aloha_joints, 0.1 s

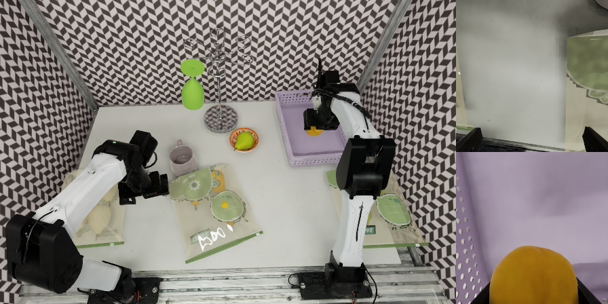R joints -3 128 118 -63 -1 0, 503 -330 111, 27 -2 -96, -5 -100 1, 61. L joints -17 85 68 -72 -1 -30, 243 235 124, 0 1 -100, 23 -97 -1, 92. Camera -88 -14 861, 55 0 -83, -2 -100 -2
[-0.293, 1.486, 1.182, -1.251, -0.014, -0.520, 0.98, -0.059, 2.231, 2.059, -1.106, -0.010, -0.004, 0.65]

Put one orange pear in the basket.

[-0.293, 1.486, 1.182, -1.251, -0.014, -0.520, 0.98, -0.061, 2.273, 1.937, -0.911, -0.011, -0.004, 0.22]
